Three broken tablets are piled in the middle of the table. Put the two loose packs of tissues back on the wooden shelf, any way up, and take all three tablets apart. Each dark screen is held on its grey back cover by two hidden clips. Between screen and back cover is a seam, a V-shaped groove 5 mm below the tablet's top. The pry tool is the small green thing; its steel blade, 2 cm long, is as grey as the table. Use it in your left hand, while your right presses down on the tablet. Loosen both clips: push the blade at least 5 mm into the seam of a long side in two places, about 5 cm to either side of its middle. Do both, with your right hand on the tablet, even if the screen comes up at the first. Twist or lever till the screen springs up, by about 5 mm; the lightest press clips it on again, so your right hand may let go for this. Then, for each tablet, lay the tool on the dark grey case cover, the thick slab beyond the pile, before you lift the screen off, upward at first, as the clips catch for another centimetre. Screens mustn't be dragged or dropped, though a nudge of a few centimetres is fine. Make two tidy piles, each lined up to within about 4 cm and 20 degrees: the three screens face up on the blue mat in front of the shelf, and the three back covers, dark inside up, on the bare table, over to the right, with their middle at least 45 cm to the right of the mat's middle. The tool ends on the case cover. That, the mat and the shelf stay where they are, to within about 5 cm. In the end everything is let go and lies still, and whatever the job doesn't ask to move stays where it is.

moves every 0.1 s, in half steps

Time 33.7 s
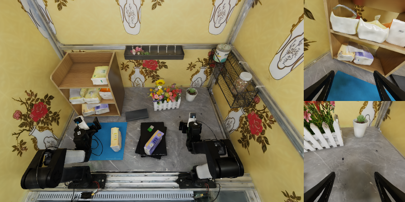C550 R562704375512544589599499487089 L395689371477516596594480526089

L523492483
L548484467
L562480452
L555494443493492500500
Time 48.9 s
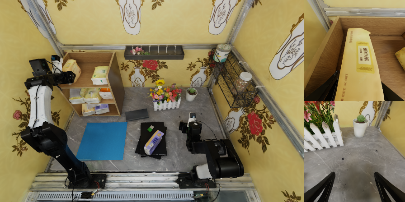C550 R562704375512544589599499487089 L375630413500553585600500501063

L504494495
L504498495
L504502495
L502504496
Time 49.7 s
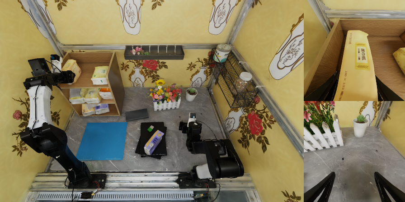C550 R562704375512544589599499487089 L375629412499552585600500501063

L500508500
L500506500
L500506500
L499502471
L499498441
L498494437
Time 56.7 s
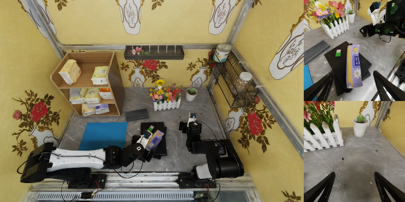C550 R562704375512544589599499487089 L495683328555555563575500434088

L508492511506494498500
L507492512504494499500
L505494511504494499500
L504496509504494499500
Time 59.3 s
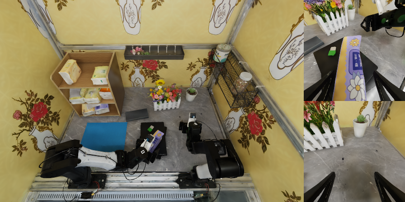C550 R562704375512544589599499487089 L500699332556551566576499436088

L490532500498504504500
L490524500498504504460
L490520500496504505460
L490518500498504507460
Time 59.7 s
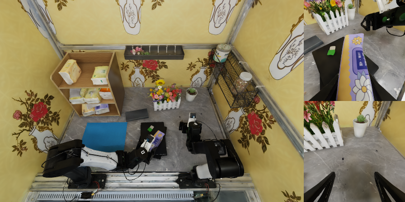C550 R562704375512544589599499487089 L500700332556550566576499436045

L489518498498504507480
L489518498498504507488
L489518498498504507493
L490518497498504507494
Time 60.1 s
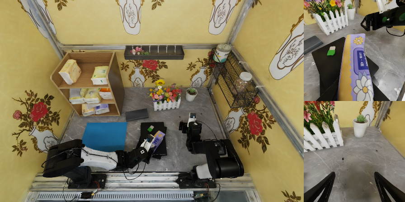C550 R562704375512544589599499487089 L500700332557550565576499435036

L489518495498502507494
L489518495498502507504
L489516495498502507500
L489516495498500507500
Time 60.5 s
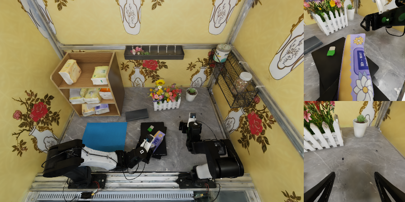C550 R562704375512544589599499487089 L500700332557550565576499435036

L489516498499500508500
L490514497498500507500
L492512499498500507500
L492512499498500507500
L492512499498500507500
L492512499498500507500
L492512499499500506500
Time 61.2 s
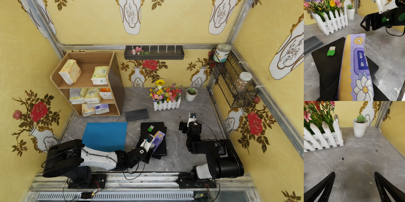C550 R562704375512544589599499487089 L499700332557550565575498434036

L492512499499500506500
L493512498
L493512498
L493512498
L493512498
L493510498
L493510498
L493510498
L494510499
L494512499
L494472499
L494432499
L490398500
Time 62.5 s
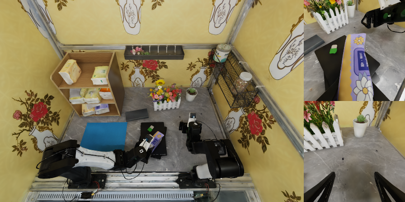C550 R562704375512544589599499487089 L496699331554556563575503434036

L496364505
L491338514505494484500
L511348519510494473500
L508328524514490462500
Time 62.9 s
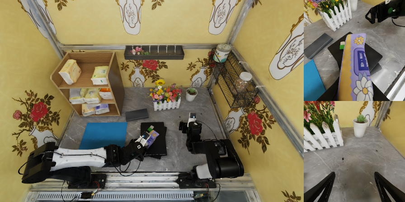C550 R562704375512544589599499487089 L488691330546565561575510434036

L522358523514492462500
L496340532518484460500
L511350532520486456500
L522358531520488453500
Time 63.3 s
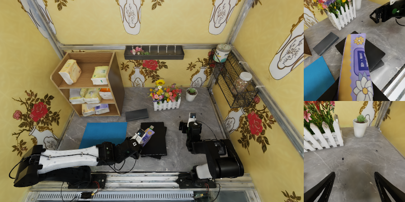C550 R562704375512544589599499487089 L481686331542567562576512436036

L504342536523482451500
L514352537523484453500
L522352536523484451500
L502340540525480449500
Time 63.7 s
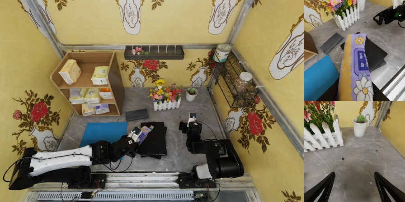C550 R562704375512544589599499487089 L477681332539567563578513438036

L506354538523482451500
L514358537525484449500
L497342540527482448500
L504354536526484451500
